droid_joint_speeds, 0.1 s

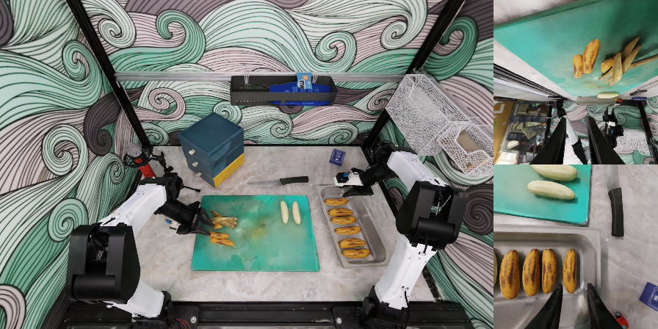R joints -14 121 101 -72 -28 -110, 406 -322 96, 9 47 -88, 99 7 13, 35. L joints -1 92 62 -69 42 -78, 240 187 119, -12 -67 -73, 98 -18 0, 28. Camera -58 58 799, 65 0 -76, 0 -100 0

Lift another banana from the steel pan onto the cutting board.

[0.00, 0.04, -0.25, 0.27, -0.01, 0.00, 0.56, 0.00, 0.00, 0.00, 0.00, 0.00, 0.00, 0.69]
